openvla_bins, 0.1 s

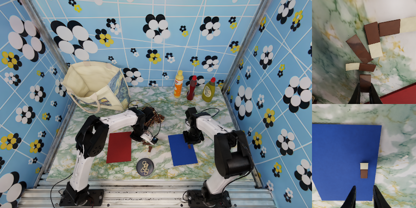R 200 223 889, 0 64 77, 99 -9 7, 25. L -96 214 941, -1 65 76, -47 66 -58, 13. Camera 886, -1 -63 -77

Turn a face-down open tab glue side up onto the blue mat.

128 128 128 128 128 128 66 128 128 128 128 128 128 27
